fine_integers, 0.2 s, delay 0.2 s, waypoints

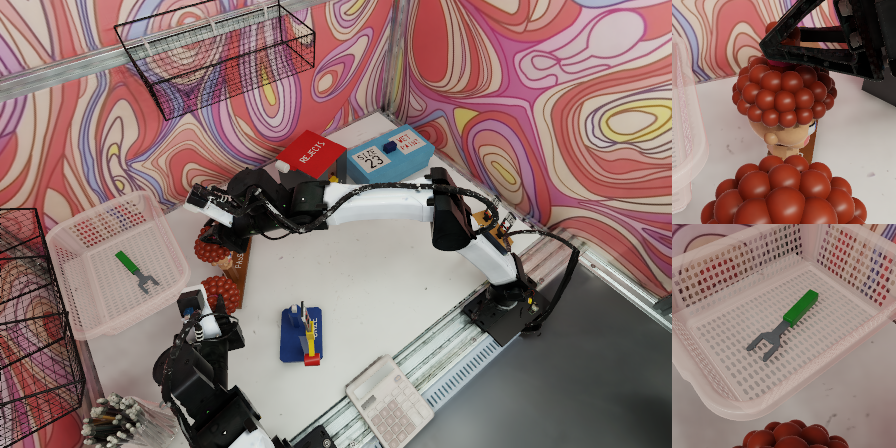R 433 205 220, 58 69 -45, 77 -64 1, 26. L 296 263 199, 90 -37 -24, -38 -93 1, 25. Camera -49 218 805, 48 -33 -81, -59 -81 -1
43349,20486,22008,-21263,-10027,-13238,2593,29601,26273,19864,22518,-4366,17672,2529

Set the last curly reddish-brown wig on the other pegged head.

43297,20426,21992,-21254,-9994,-13318,4938,29582,26270,19934,22449,-4446,17756,0
